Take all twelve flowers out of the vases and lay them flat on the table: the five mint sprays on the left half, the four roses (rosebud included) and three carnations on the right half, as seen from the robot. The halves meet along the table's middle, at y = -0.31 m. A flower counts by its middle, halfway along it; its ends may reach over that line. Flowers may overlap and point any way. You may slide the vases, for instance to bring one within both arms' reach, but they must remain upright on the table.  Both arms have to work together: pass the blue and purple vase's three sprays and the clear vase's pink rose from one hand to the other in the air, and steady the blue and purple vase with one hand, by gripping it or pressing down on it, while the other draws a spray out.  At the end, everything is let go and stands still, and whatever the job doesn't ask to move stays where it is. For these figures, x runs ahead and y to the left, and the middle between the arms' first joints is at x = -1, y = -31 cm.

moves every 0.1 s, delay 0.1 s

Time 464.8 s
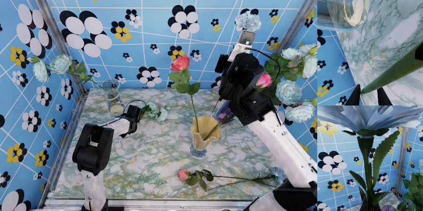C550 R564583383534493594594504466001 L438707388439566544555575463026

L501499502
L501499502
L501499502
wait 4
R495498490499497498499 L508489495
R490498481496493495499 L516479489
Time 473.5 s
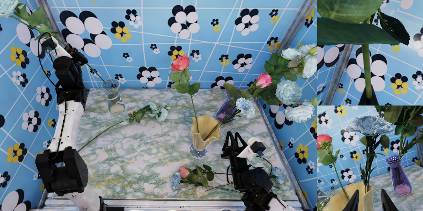C550 R572651343502481598593536505033 L411596411470476593590460519001

R501485500503500505500 L501487489
R501488501502500503500 L501484488504500501500
R501494500 L501482487504500501500
L501482488505500501500
L501484490504500501500
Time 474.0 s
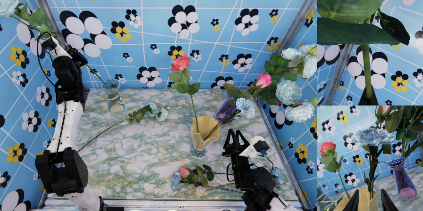C550 R572647343502477597591540507033 L411597410471478593590460519001

L501490494
L500497499
R500502501
R500502501
R500502501
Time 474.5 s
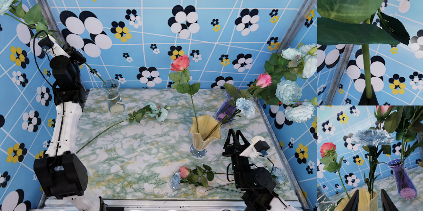C550 R572647343502477597591540507033 L411593408471475592590460518001

R499502501 L499501502
L499502502
L499502502
L500503502
L500503502
L500503502
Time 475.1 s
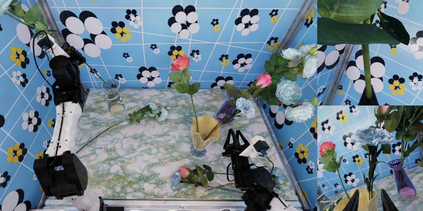C550 R572647343502478597592540507033 L411593408471475592590460517001

L500503502
L500503502
L500503502
L500503502
L500503502
L500503502
R501498508 L509502495496500497500
R501496517500501500500 L518500488492500495500
R500494526500501500500 L527506481487500492500
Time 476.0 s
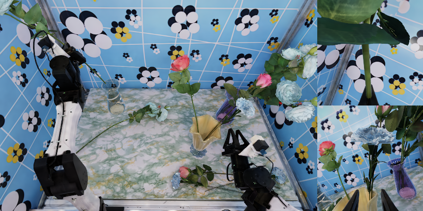C550 R572647345503479598592539506033 L411594408471477593590460518001

R498491528501500501500 L534507473485500490500
R497487526503499503500 L533517468482498488500
R498484524505498504500 L529531468478497487500
R499484519505498504500 L524551473474496487500
R500484515506498504500 L521565476471495486500
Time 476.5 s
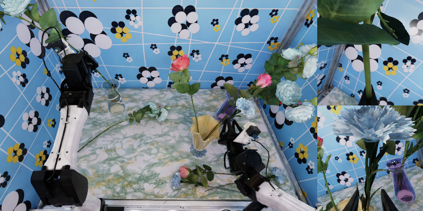C550 R572648357506484598593536501033 L425600402473499596586454524001

R499486509505498504500 L519573476470495486500
R500489506505498503500 L518578475470495487500
R500490502504498503467 L517579472470494487500
R501491500504499503467 L517577470470494487500
R500492499503499502486 L518574469471494487500
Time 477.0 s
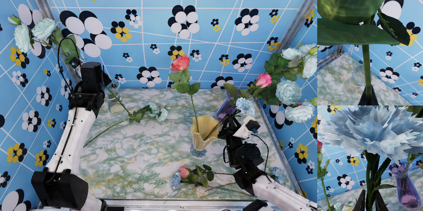C550 R572646361504481598593537503009 L435626397474536590578453541001

R502495499 L518576469470494488500
R502495499 L519581469469494489500
R502495499 L521584469468494489500
R502486498 L522583468467494489500
R501476497502500500499 L523579466468494489500
